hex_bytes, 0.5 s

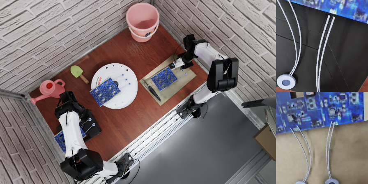R 302 866 383, -8 100 -4, -42 0 91, 35. L -318 826 44, -6 100 -5, -82 -2 57, 16. Camera 918, 0 98 22, 100 0 0

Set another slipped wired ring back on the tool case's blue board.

8008008008008008009AD8047FB7FF800800800E19
